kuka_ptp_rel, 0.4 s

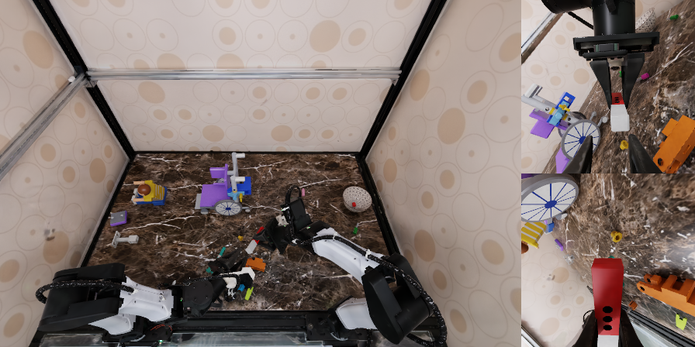R joints 30 80 42 -15 -35 76, 242 -57 112, 15 75 -64, -50 -50 -70, 20. L joints -79 88 15 62 -41 41, 175 -2 135, 79 -59 -14, -48 -47 -74, 33. Camera -109 -58 888, 64 -1 -77, 0 -100 1

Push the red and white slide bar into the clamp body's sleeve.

R: PTP_REL {A1 0.16, A2 -0.12, A3 -0.36, A4 0.65, A5 0.27, A6 0.52}
R: GRIP(13.8)
L: PTP_REL {A1 0.18, A2 0.16, A3 0.40, A4 -0.43, A5 -0.43, A6 0.17}
L: GRIP(34.4)
